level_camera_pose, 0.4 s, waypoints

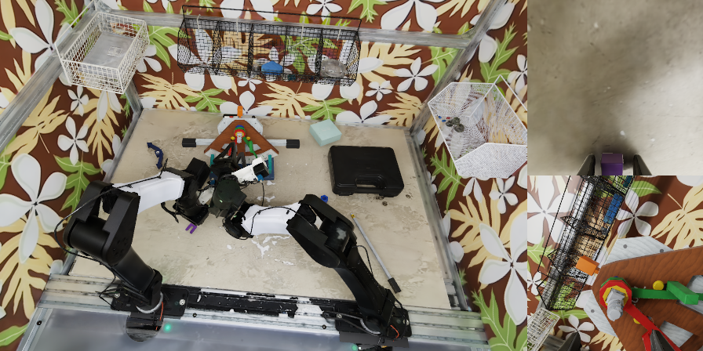R -61 655 538, 18 -10 98, 45 89 1, 50. L -189 862 424, 4 100 6, 83 0 -55, 29. Camera 876, 2 82 57, 100 -3 0
R485664385518490598545589501050 L453715356504600506583500445029

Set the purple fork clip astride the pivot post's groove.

R485664385517490598546589501051 L453715356503600506583501445000
